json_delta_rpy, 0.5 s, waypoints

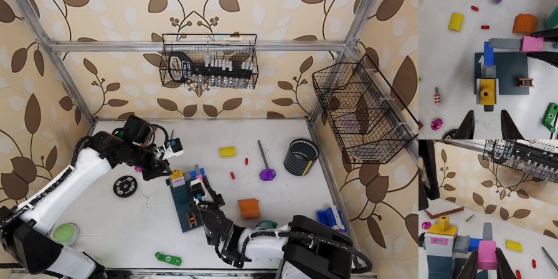R 262 -32 212, 96 28 0, 27 -93 23, 19. L 295 79 243, 23 -48 -85, -94 -35 -5, 28. Camera -112 -78 901, 63 3 -78, 2 -100 -2

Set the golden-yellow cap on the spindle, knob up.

{"right": {"position": {"x": -53.0, "y": 48.1, "z": -35.8}, "rotation": {"roll": 13.6, "pitch": 3.0, "yaw": 5.3}, "grip": 0.00}, "left": {"position": {"x": -13.4, "y": 41.9, "z": -36.5}, "rotation": {"roll": -3.2, "pitch": 17.1, "yaw": 15.2}}}
